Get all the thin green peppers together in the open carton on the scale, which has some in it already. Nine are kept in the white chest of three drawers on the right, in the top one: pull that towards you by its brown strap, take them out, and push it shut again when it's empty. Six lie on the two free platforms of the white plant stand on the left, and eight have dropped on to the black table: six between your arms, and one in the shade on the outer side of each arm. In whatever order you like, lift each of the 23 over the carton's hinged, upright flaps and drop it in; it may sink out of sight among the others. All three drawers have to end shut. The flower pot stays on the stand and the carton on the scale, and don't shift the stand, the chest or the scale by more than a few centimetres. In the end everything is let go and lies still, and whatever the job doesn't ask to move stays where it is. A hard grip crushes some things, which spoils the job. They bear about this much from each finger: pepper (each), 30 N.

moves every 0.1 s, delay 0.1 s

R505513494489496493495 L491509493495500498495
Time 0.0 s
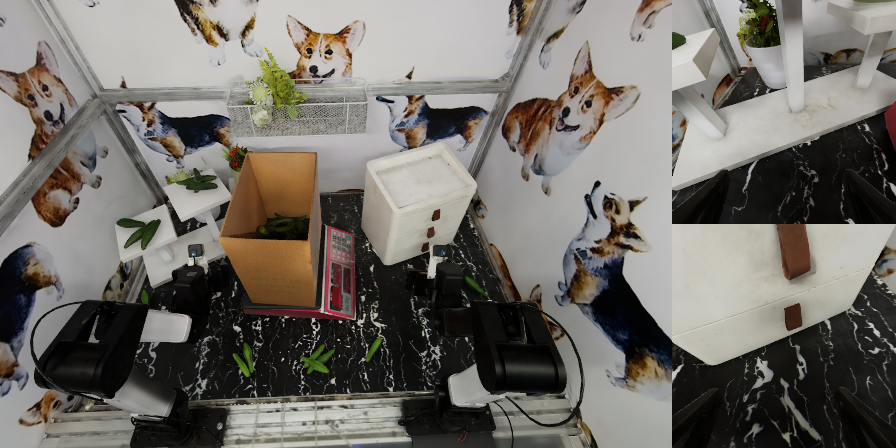C549 R563696379501549587600505497094 L400688378471536589596512526095

R511527489477491486495 L481518487490501497495
R520527488468486481494 L461523475485497494494
R527520490463482479494 L446524467484494491494
R531514485459479481494 L438520461485490489494
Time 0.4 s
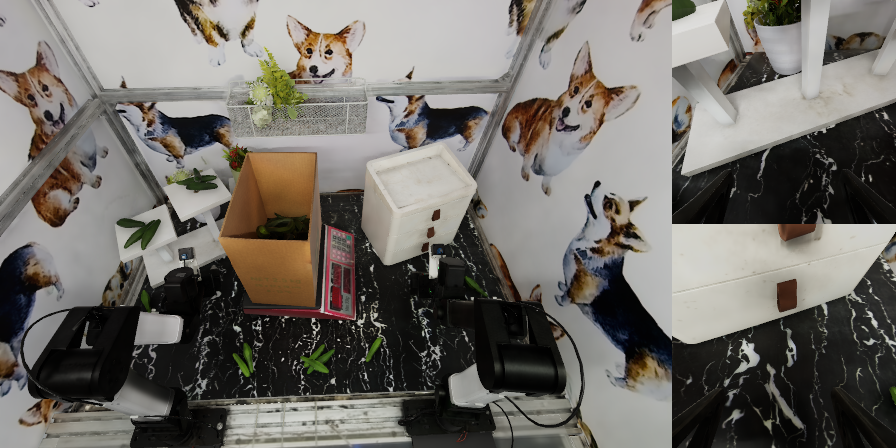C549 R567700378503564577600492503087 L391692373469544584595510529088

R532512477456476483494 L437519457486488487494
R532510467453472488494 L445516459489488487494
R531507461451470491494 L452511464492489488494
R530501460452468495494 L464503475496491492494
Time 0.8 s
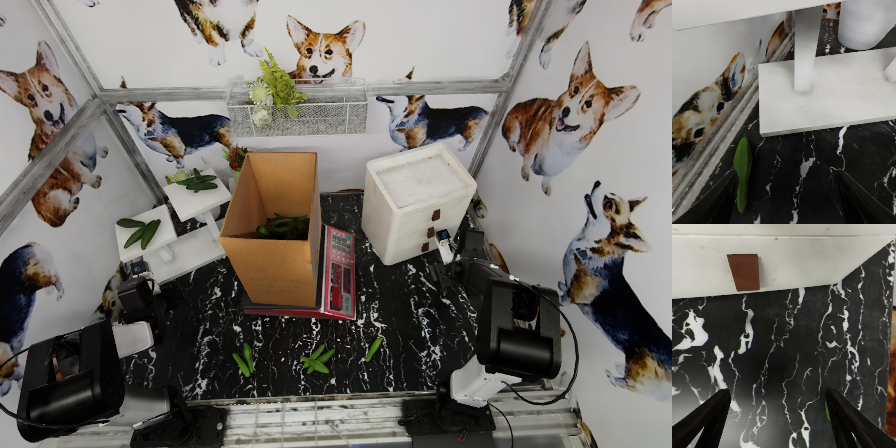C549 R581699380506586551594478525078 L368696359459557572588503547079

R529495460453467499494 L470494485500493496494
R527492464460470501494 L483490495502497499494
R526490468465474503494 L491490501502500501494
R519493476475481503494 L497491504502501501494
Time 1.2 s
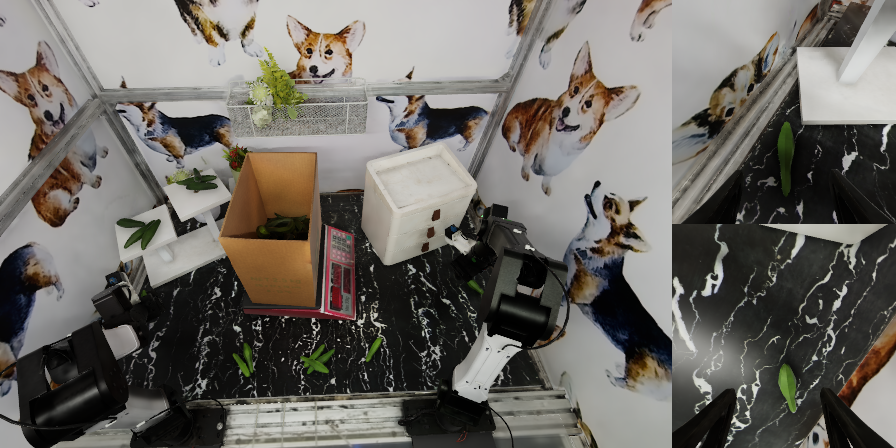C549 R594695378503598519583487554070 L359698352456561566583499556071

R516494487484488502494 L498491505502501501494
R507497488489492502494 L497491504502501501494
R502498489492495502494 L497490504502501502494
R499500489493497502494 L497491504502501502494
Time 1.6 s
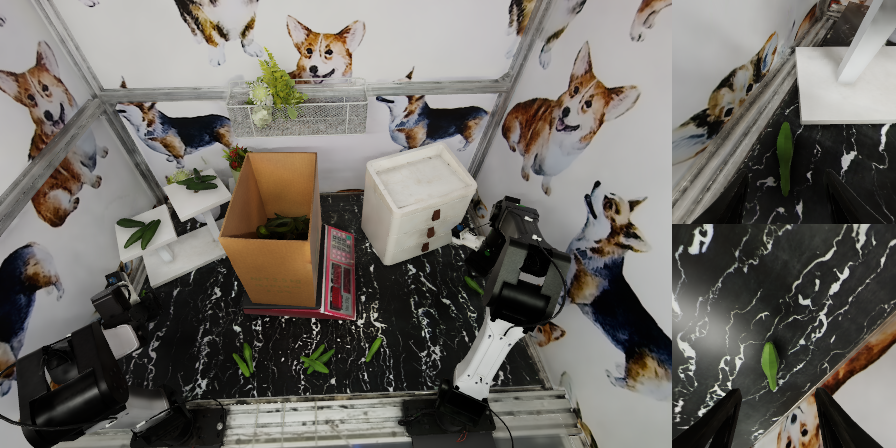C549 R600693378502600508576494564061 L359697352457561566583499555062

R498500490494498502494 L498495502501500501494
R499501492495498501494 L499498501500500500494
R500500493496499501494 L499500500500500500494
R500500494497499501494 L500500499500500500494
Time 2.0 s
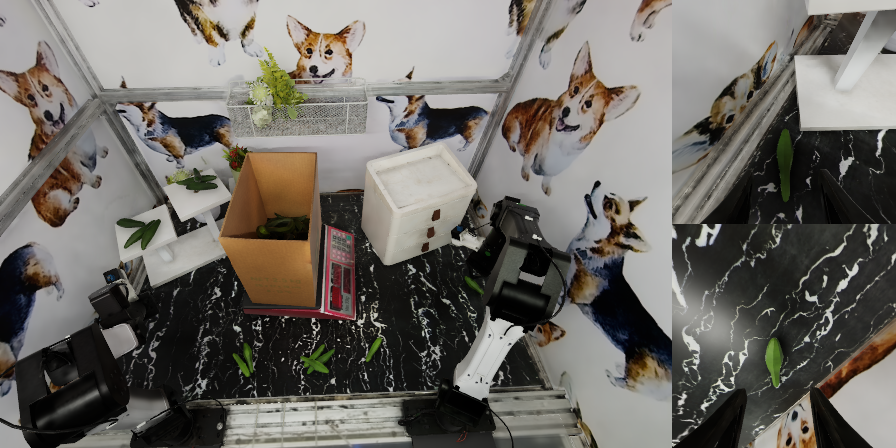C549 R600693376501600505575496566053 L359696353457560567584499555054

R500500496498500501494 L500500499500500500494
R500500498499500501494 L500500500500500500494
R499500499499500500494 L500501500500500500494
R500500500500500500494 L500501500500500500494
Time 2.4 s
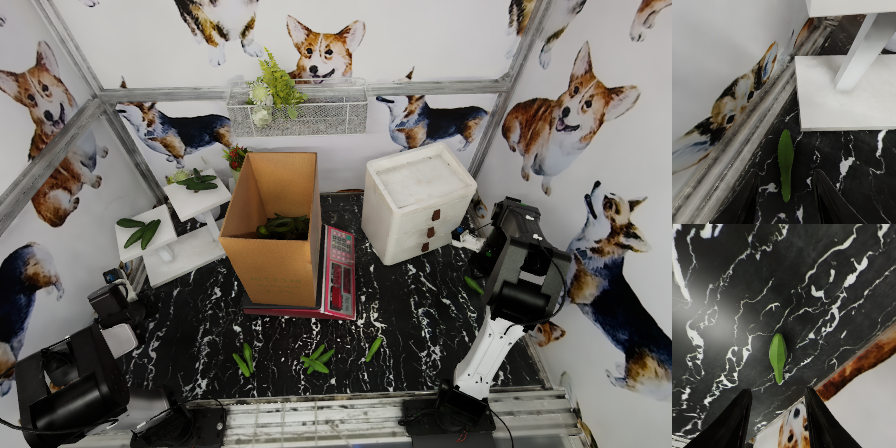C549 R600693375500600503575498566044 L358695353456560568584499555045

R500500500500500500494 L500501500500500500494
hold
hold
hold
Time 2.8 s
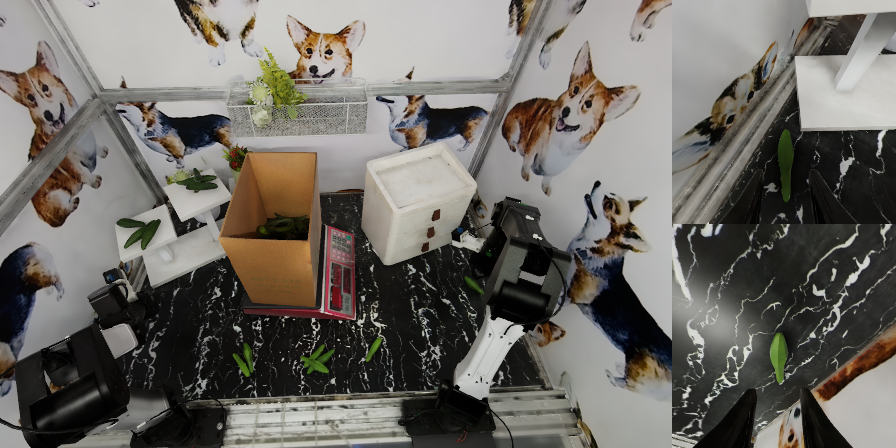C549 R600693375500600502575499566038 L358695353456560568584499555039

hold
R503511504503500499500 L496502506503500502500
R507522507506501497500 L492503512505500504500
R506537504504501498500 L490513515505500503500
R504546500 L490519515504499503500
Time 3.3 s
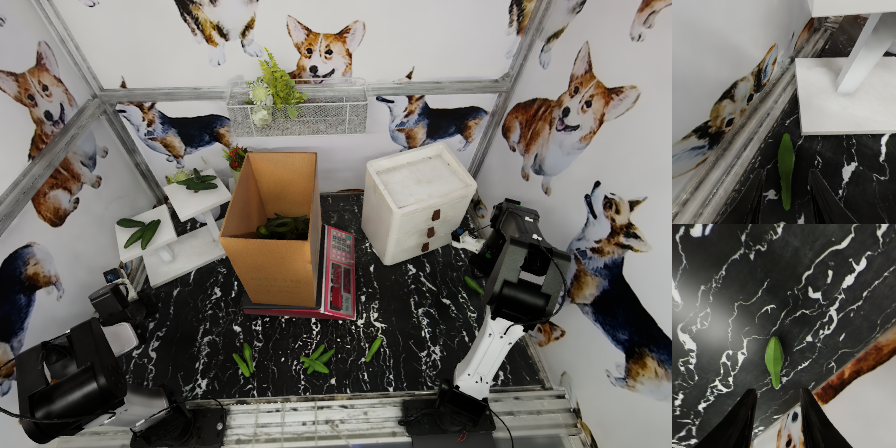C549 R601696376501600504575497566037 L357697355456558568584500554039

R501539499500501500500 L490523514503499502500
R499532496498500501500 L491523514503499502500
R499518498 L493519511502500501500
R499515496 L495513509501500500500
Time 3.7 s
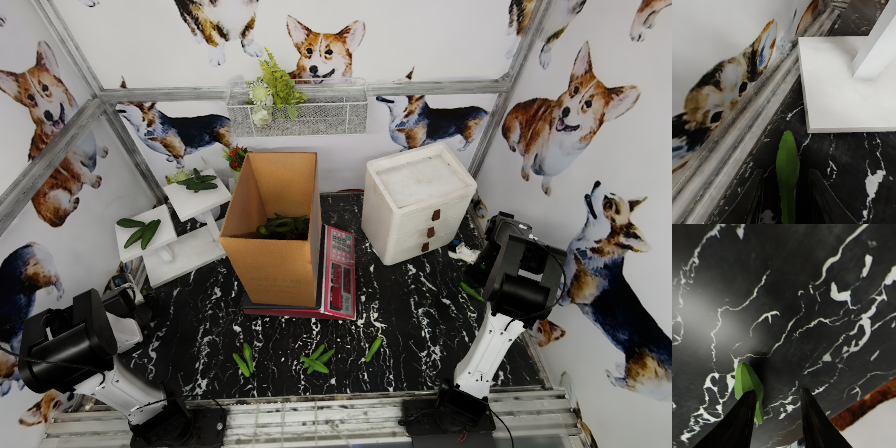C549 R601706374500600502575498566037 L356708357457561567584499554039

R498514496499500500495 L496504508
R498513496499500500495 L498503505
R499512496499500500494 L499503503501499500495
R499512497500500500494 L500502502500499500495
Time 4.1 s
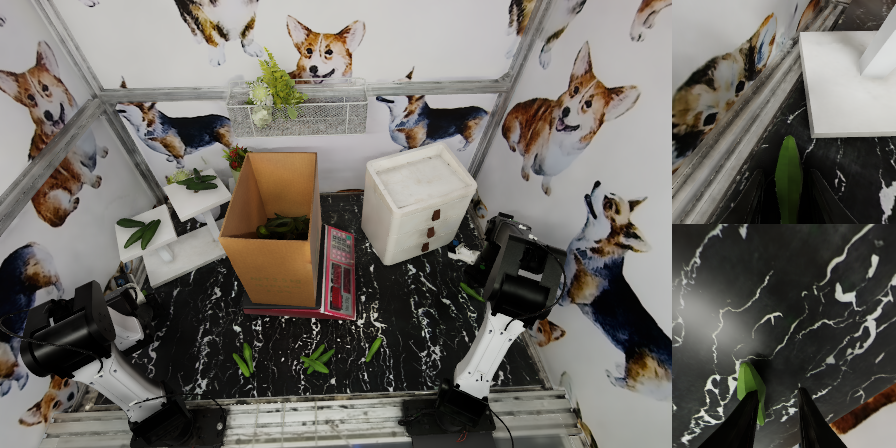C549 R600707374499600502575499566033 L354710359457560567584499554038

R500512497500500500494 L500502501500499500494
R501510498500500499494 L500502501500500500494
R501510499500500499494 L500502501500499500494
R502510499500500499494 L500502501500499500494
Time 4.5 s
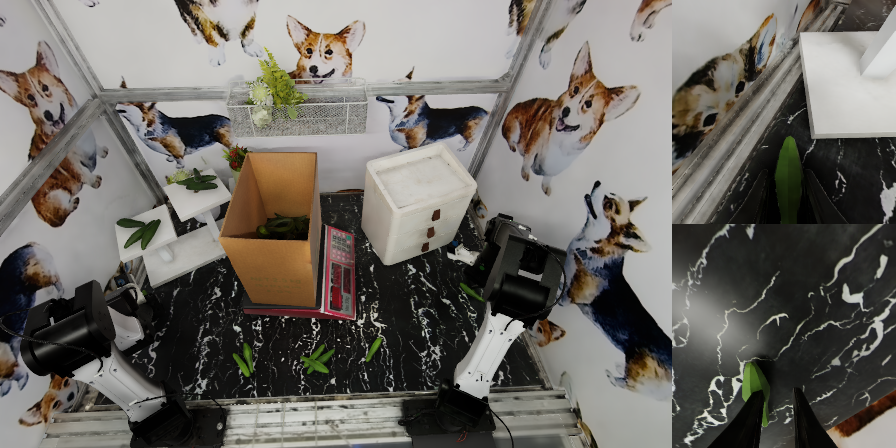C549 R600707373498600502575500566024 L354710359456560568584499554029

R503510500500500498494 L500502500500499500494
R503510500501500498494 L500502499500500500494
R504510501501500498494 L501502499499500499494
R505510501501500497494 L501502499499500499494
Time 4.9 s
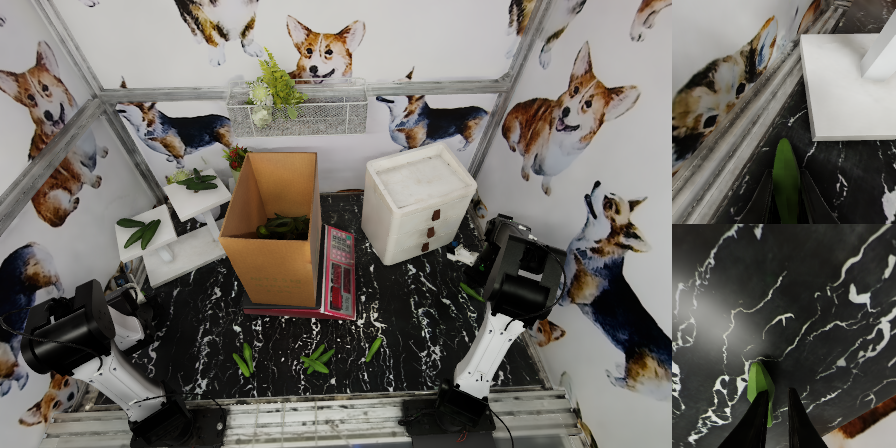C549 R599707373497600501575502566016 L354710359456559568584499555022

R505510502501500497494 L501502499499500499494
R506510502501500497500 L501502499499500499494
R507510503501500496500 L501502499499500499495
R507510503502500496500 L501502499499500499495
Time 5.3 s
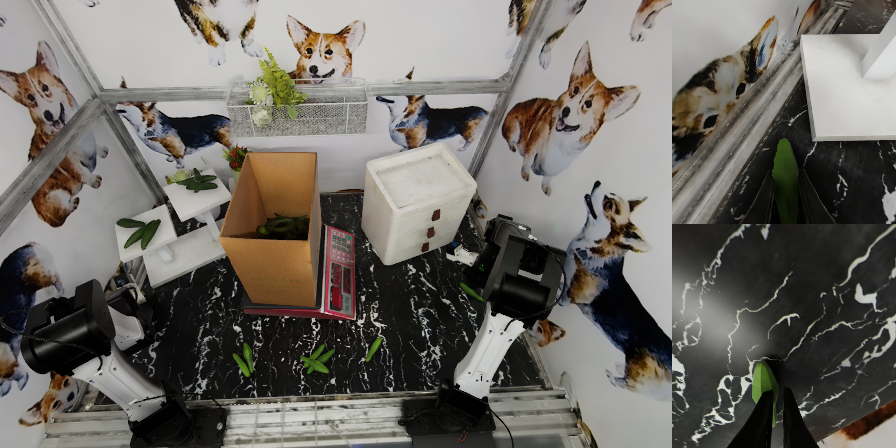C549 R598707372496600500575503566010 L354710359456559568584499555019

R507510503502500496500 L501502499499500499507
R507509503502500496527 L506500492498499497500
R507509503502500496527 L512498486497499494500
R502498495498500499515 L523486482497502493500
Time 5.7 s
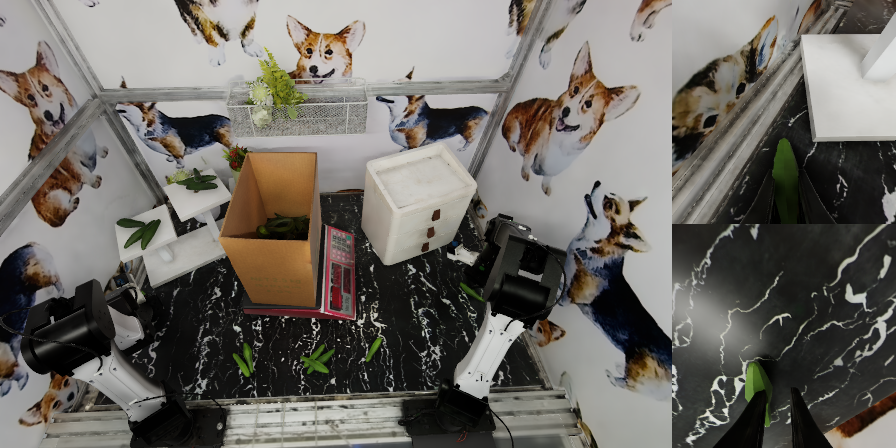C549 R600707374499600503575499566029 L354710359456560567583499555019

R494487486494500502500 L531475481498504493500
R494473488494500502500 L542458491501511495500
R494461491495500502500 L551450499502517496500
R497458500499499500500 L556446505502521497500
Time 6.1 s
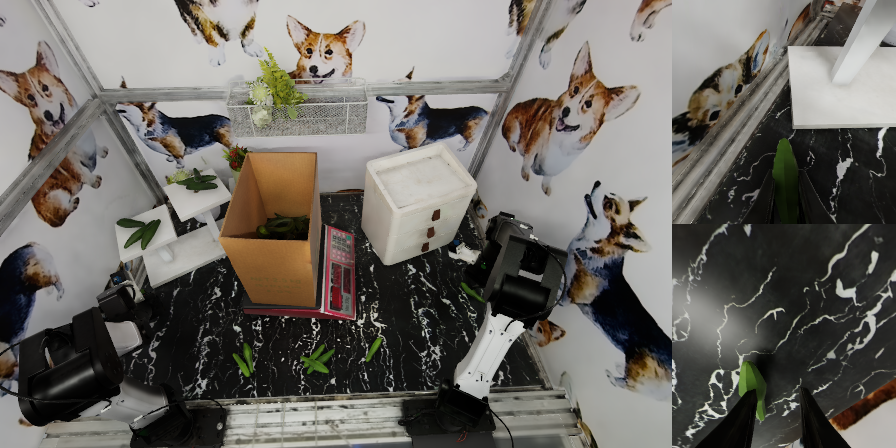C549 R600705373499600500576501566036 L362698356461560570586495551019

R499460509503499498500 L554443510503523498500
R498470505503499498500 L551438514504523500500
R498477501 L550435515504523501500
R497482499 L551434513504522502500
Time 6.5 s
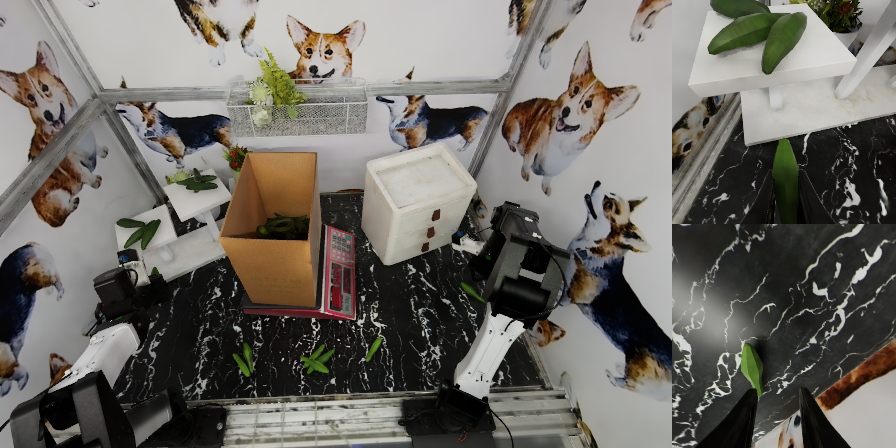C549 R601698375499600501576500566036 L377677361477554581595492532019

R497483499 L551432511505522503500
R497483501 L550431507506521504500
R498483501503500499500 L550430505507521504500
R498485502503500499500 L550428503508521504500
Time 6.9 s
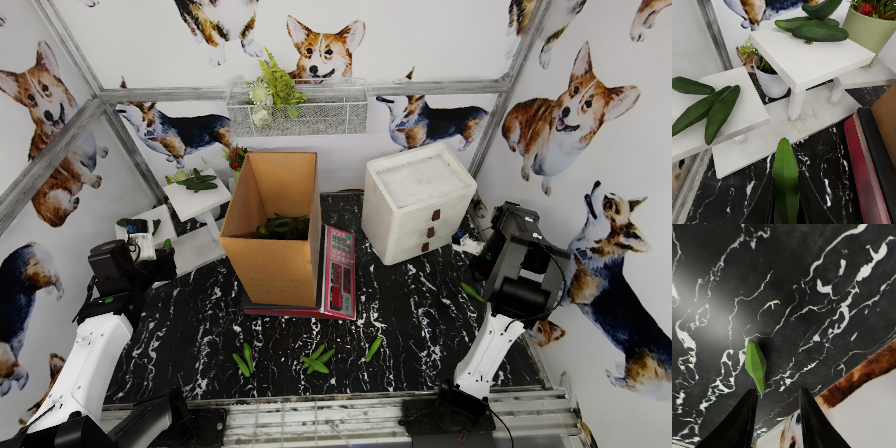C549 R601697374499600500576501566036 L392655368494547588599494510019

R498489502 L551427501508521505500
R498496501 L552427499509521505500
R498501500 L553429498509522505500
R498502501 L554435497508522505500
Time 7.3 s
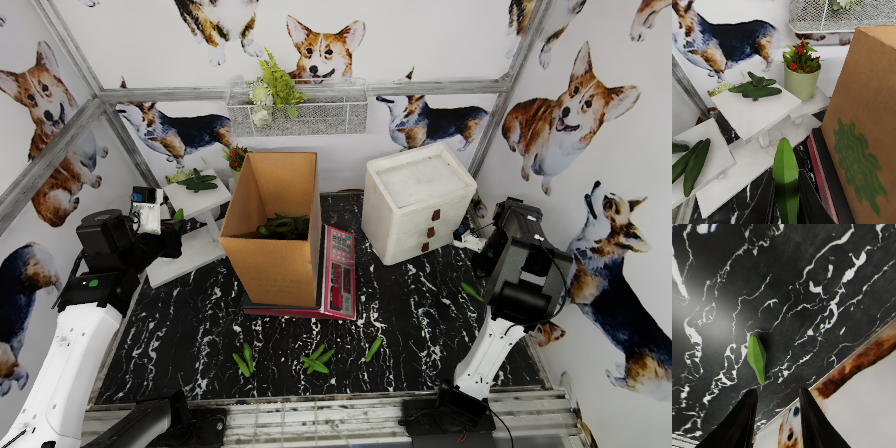C549 R601693375500600503575498566036 L408630370511538592599498489019

R499502501 L555438496508523505500
R499502501 L561443494507525504500
L565447493506526504500
L572462492503528504500
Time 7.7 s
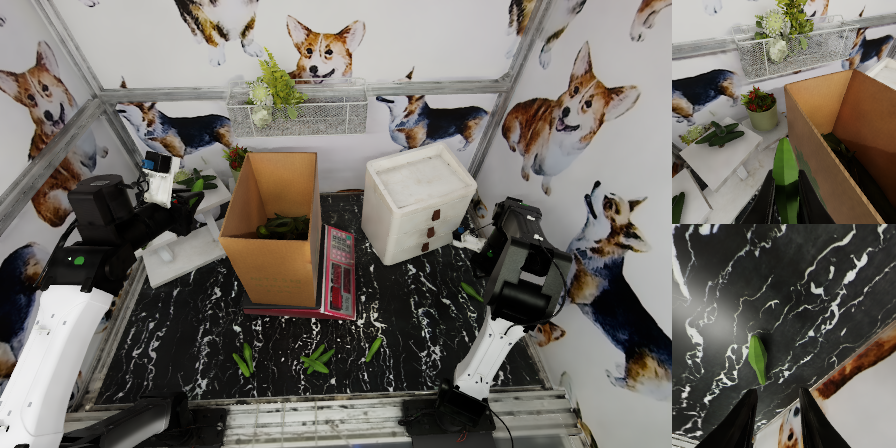C549 R601693375500600503575498566036 L426609371532531590594503466019

L575474492500529504500
L568492493496526504500
L560503495494522503500
L545506495495516503500
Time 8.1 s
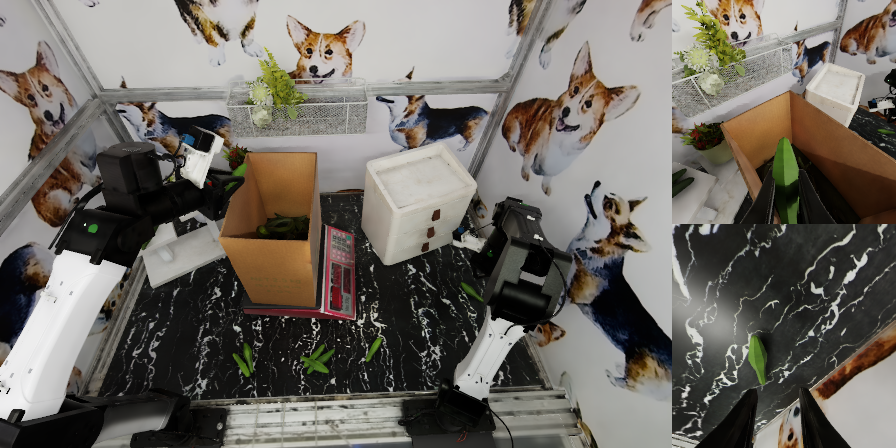C549 R601693375500600503575498566036 L450601371555533577580505441019

L535504496498512502500
L520497496501508501500
L510492496503505500500
L504490496504503499500
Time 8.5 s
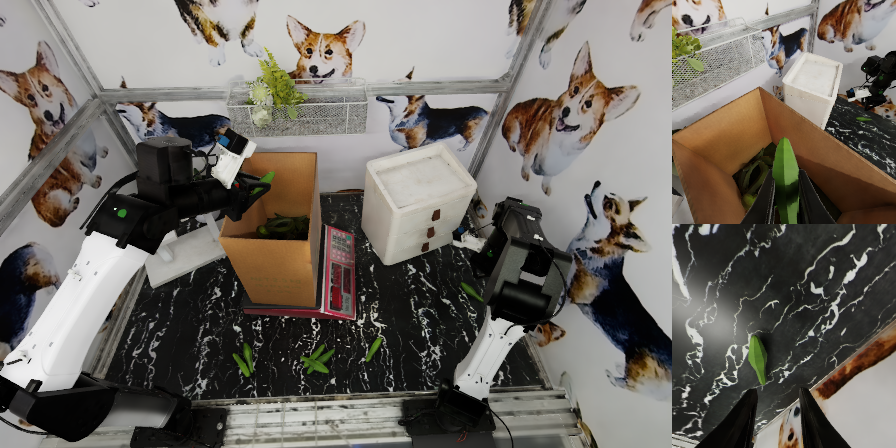C549 R601693375500600503575498566036 L460605372562540568573502432019

L503490496504503499500
L503490497504503499500
L503490497504503499500
L503491497504502499500
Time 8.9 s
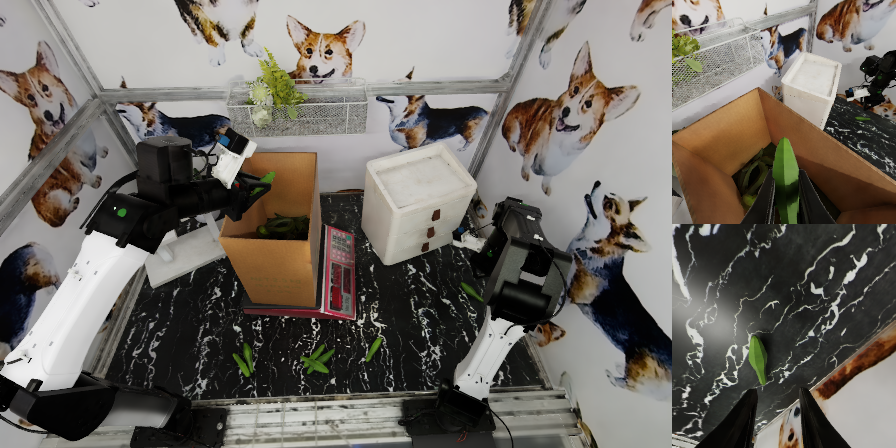C549 R601693375500600503575498566036 L460604371562540567573502431019

L502492498503502499500
L501493499503501499500
L500493499
L500494500
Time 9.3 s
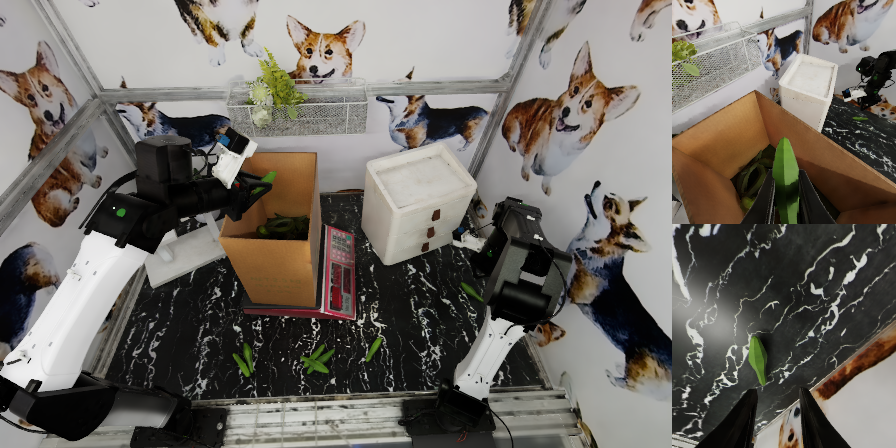C549 R601693375500600503575498566036 L461603371564538567571503430019

L499496500
L499497499
L499497499
L499498499
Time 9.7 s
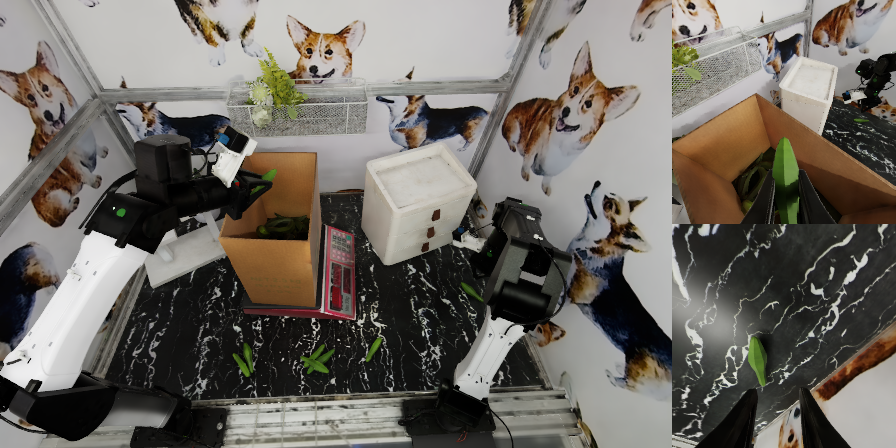C549 R601693375500600503575498566036 L461603371564537567571504430019

hold
hold
hold
R500505498502499499500 L499500499500500500522
R500510497504498498500 L500500500500500500522
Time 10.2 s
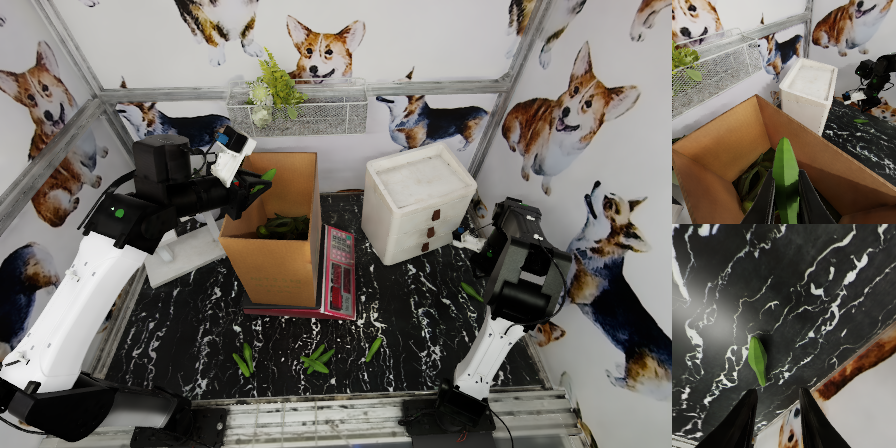C549 R601693375500600503575498566036 L461602371564537567571504430023

R497521489504498498500 L488503510496492500513
R495524484504498497500 L476506520493483499500
R497524489505498497500 L460509535489473498500
R501525496505498497500 L447517548485465497500
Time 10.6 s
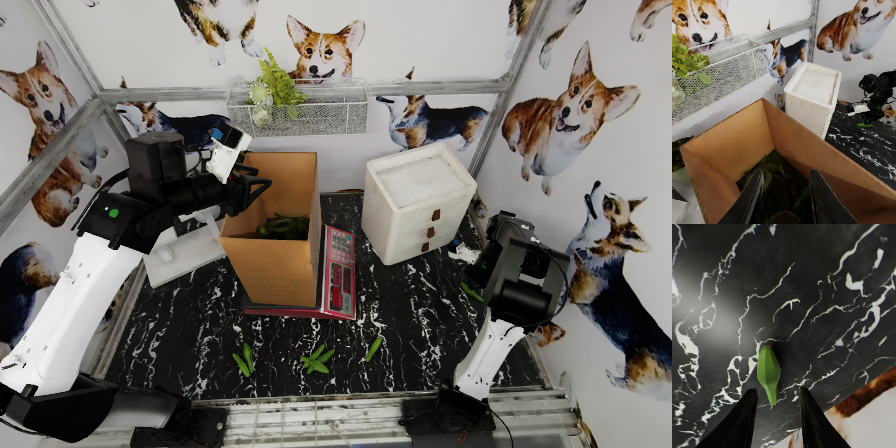C549 R598703370499600501575500566036 L458599372560535572576503435040

R502519499503498498500 L437523558483460496500
R501516496501498499500 L432528561483457495500
R500512495 L428531558484456495500
R499511492 L427534555486456495500
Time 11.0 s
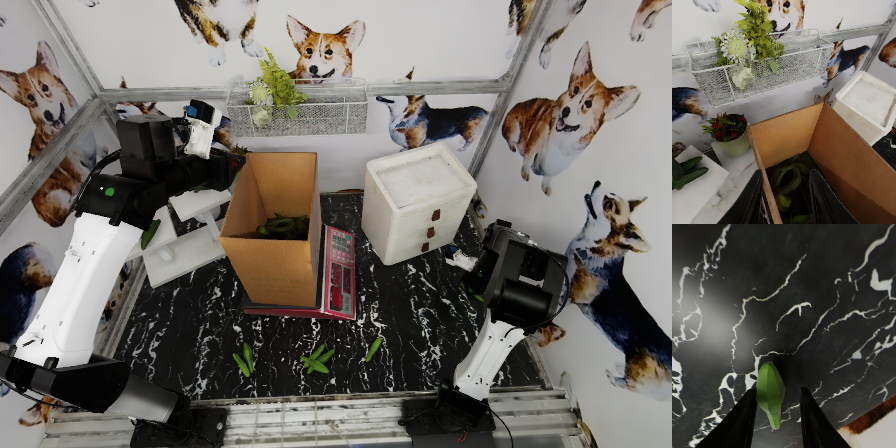C549 R598708370501600504575497566036 L441599388534539586594494466040

R499507493498498500495 L428544549486457498500
R499505493498498500495 L429553545485458501500
R499504494498498500494 L434561539484461503500
R499504494498498500494 L438564535485463503500
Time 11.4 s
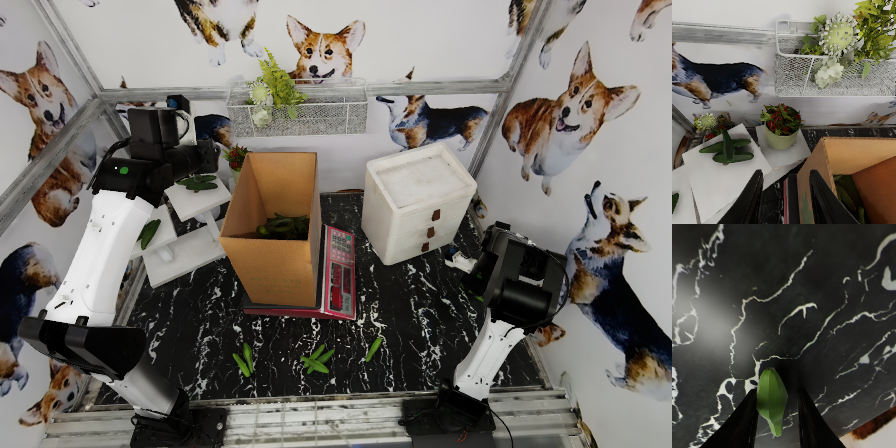C549 R598710369501600504575497566031 L421608402500547588599490505040

R499504493498498500494 L447560527486468504500
R499504494498498500494 L454554522488472504500
R499503494498499500494 L466543516490479503500
R500502496499499500494 L474537511492485502500
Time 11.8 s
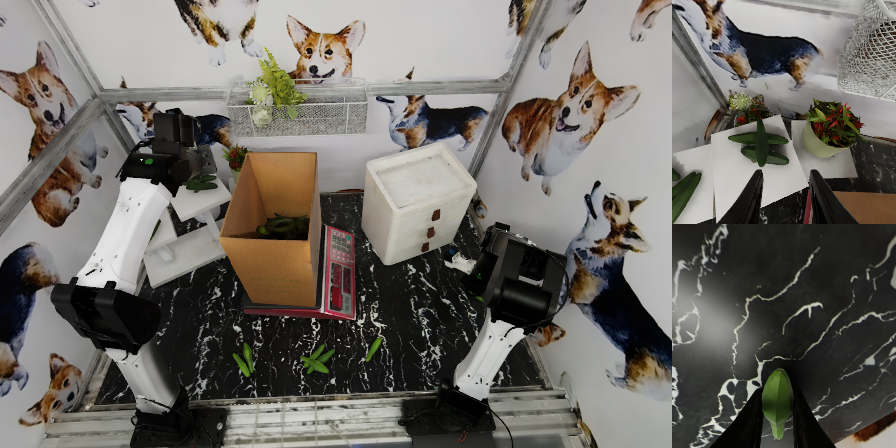C549 R598710369500600504574497567023 L408622411476555580594495532040

R500501497499500500494 L481528506493490502500
R500501497499500500494 L485522502494492502500
R501501497499500500494 L488520502494494502500
R501501497499500500495 L490520502494495502500
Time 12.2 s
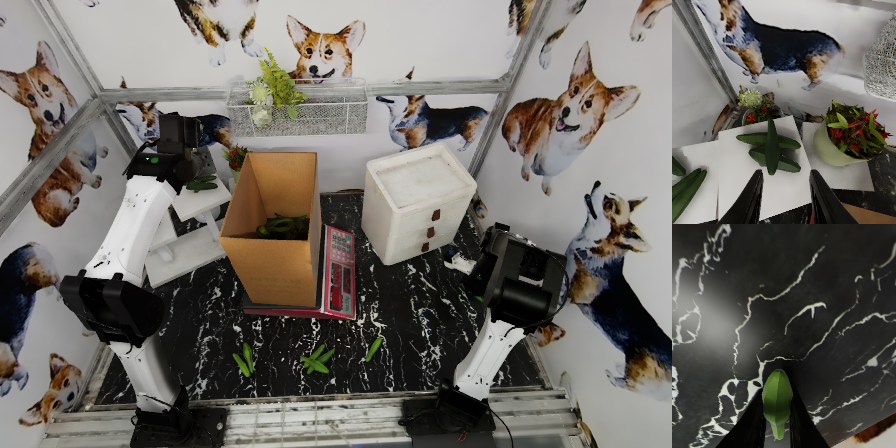C549 R598710369500600503574498567019 L404625413470556577592496539040

R501501497499500500495 L491520502494495502500
R500501497499501500507 L491521501494495501500
R500501497 L492519501494496501500
R500501497 L494513500496498501500
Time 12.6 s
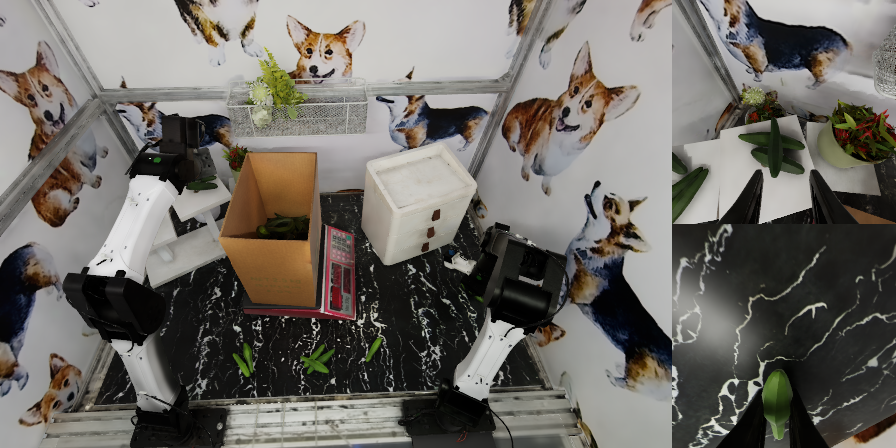C549 R598710369500600503574498568019 L403628413467558575591498542040

R500501497 L497506499
R500501498
R499501498
R499501498
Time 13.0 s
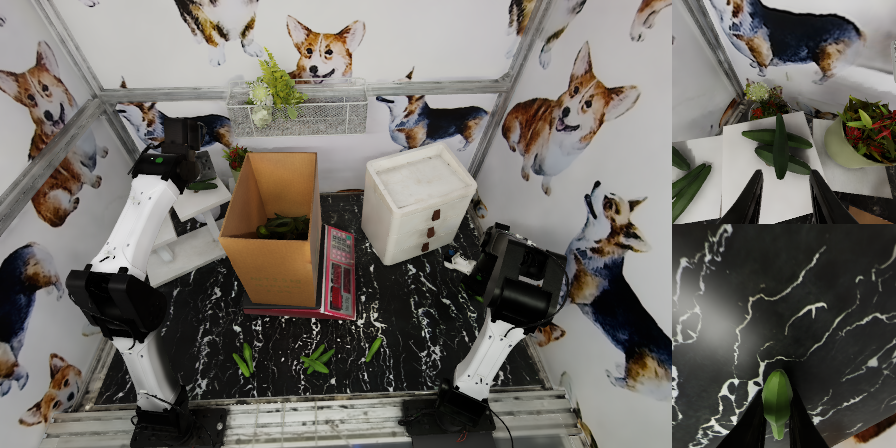C549 R598710369500600503574498568019 L402630413466560573590499543040

R499501498
R499501498
R499501498 L501498499
R499501498 L501497499
R499501498 L501496499
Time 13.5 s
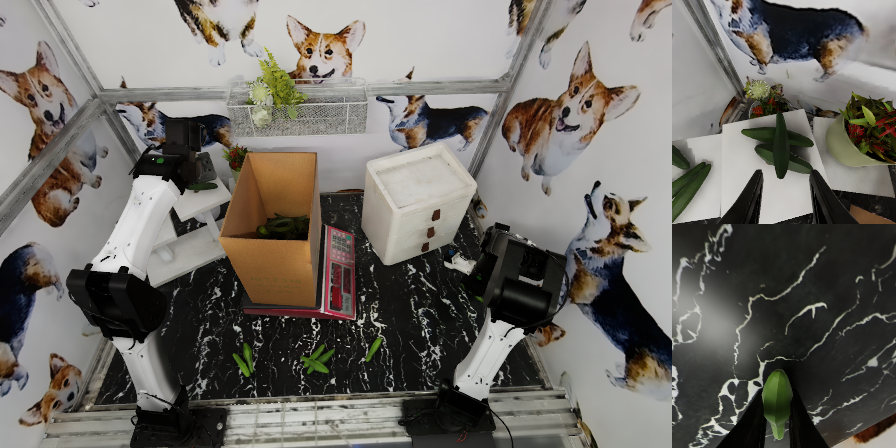C549 R598710369500600503574498568019 L402631413466561572590500543040

R499501498 L501495500
R499501498 L501493500
R499501498 L501493500
R499501498 L501493500
R499501498 L501494500
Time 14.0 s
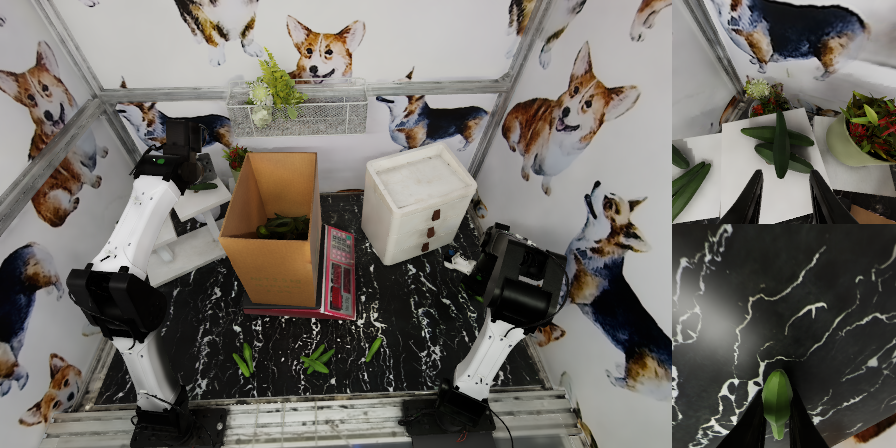C549 R598710369500600503574497568019 L402632413466561572590500543040

R499501498 L501494499
R499501498 L501495499
R499501498 L501496499
R499501498
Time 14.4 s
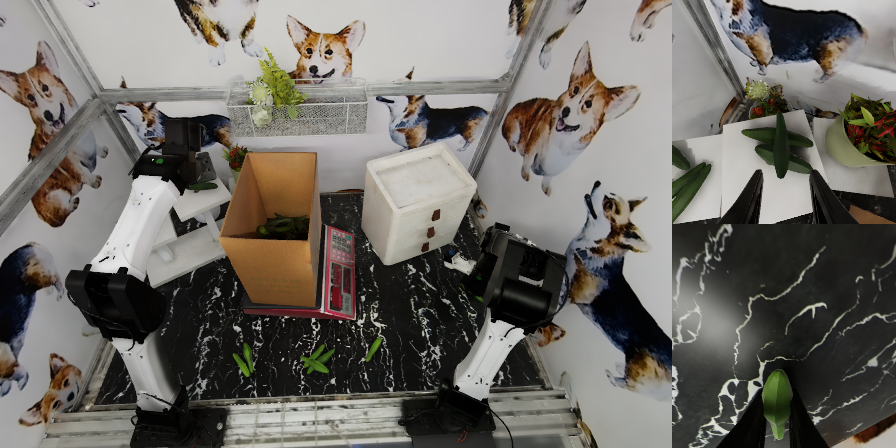C549 R598710369500600504574497568019 L402631413466560572590499543040

R499501498
R499501498
R499501498
R488492497499497503500 L497503507502499500500
R476482495498494506500 L493505513504498499500
R462464498500489507500 L490515519504498499500
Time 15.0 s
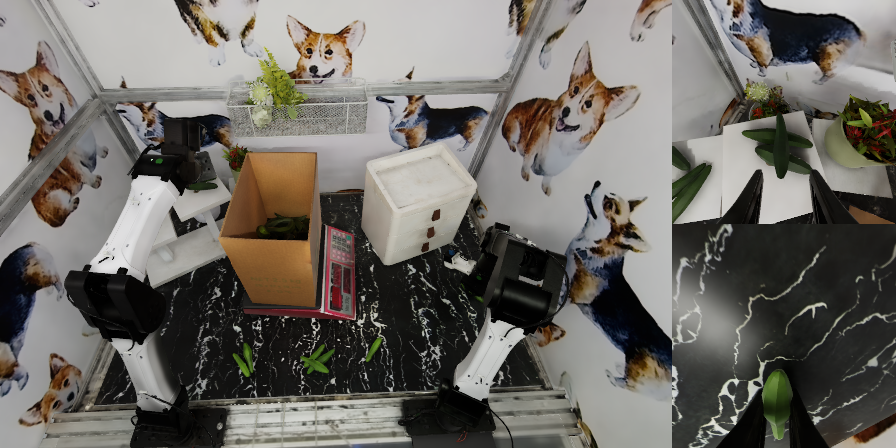C549 R597710368500600503574498568019 L402630414466559573590499543040

R447447502503484508500 L487527522502497500500
R440429514511479507500 L487541521
R439419520516478507500 L490547520496499500500
R439416523519477507500 L493546517494499500500
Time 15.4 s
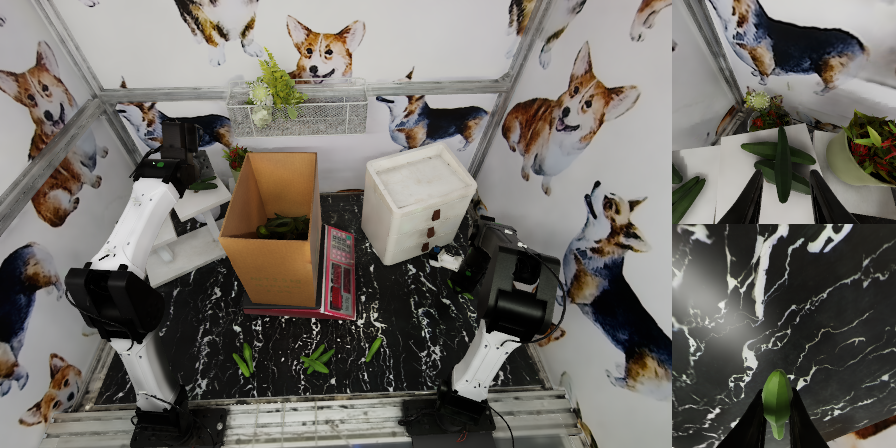C549 R583699367494600502562502579019 L399632417464555576589496545040

R438417522520477507500 L494541513493499500500
R436419519521477507500 L495535509494499500495
R435419518523478507500 L496532506494500500495
R434417517525479508500 L496530505495500500494
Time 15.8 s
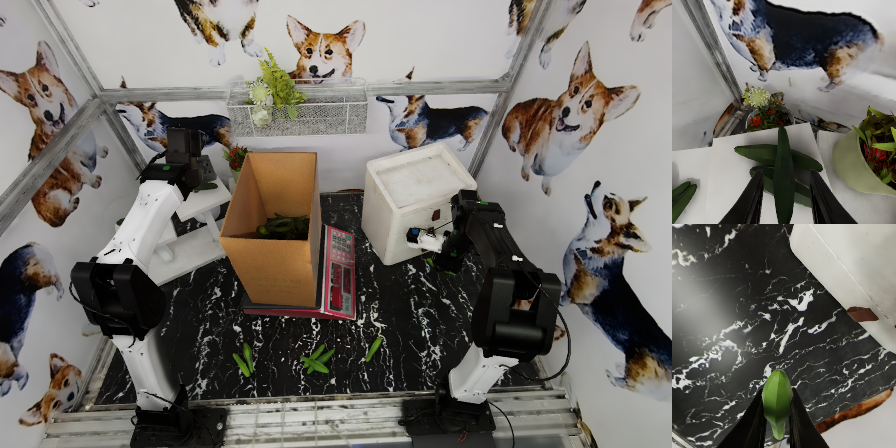C549 R564678372488598516541490591019 L398637420464556575589497545037

R433415517527480509500 L496527505495500500494
R432413516528481510500 L497524504495499500494
R432412515529481511500 L497521504496499500494
R432411513529482513500 L497521504496499500494
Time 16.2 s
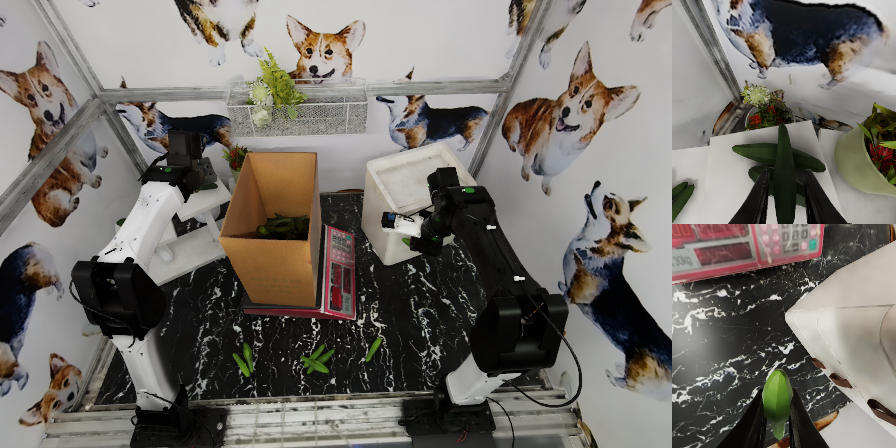C549 R544658376477592532522473594019 L397639420464557574589497545029

R432409511530483515500 L497521504496499500494
R431407509531484517500 L497519503496499500494
R430403507532485519500 L499512501497500500494
R429399505531486521500 L500503500499500500494
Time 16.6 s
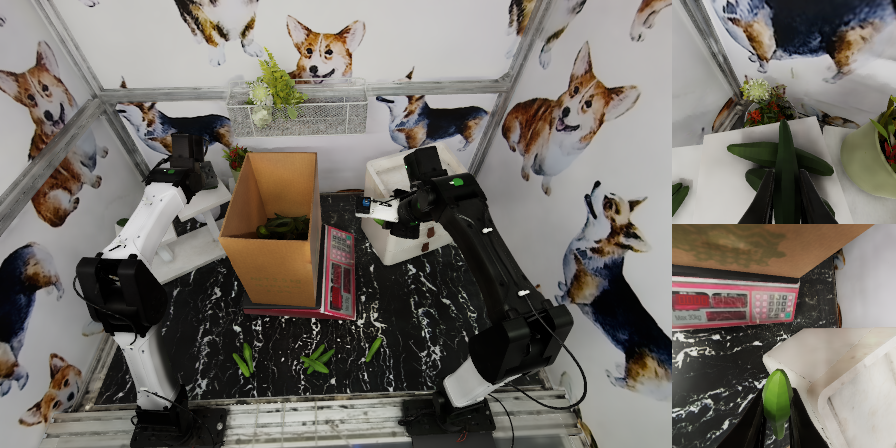C549 R524639378461580545508455589019 L397644421464559572589499546020

R429396504531486523500 L500498499500500500494
R428398502528488526500 L500497499500500500494
R427405502524489528500 L500497499500500500494
R423416500513492533500 L500498499500500500495
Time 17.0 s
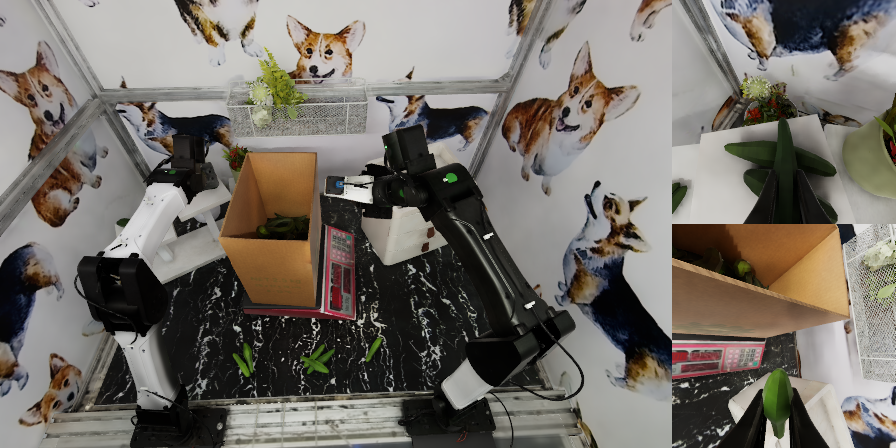C549 R503615377441560554505436576019 L397645421464560572589499546016

R421420497505494538500 L500498499500500500495
R424441493489499540500 L500497499500500500507
R427460490474503541500 L500498499
R442476492470505535500 L500498499
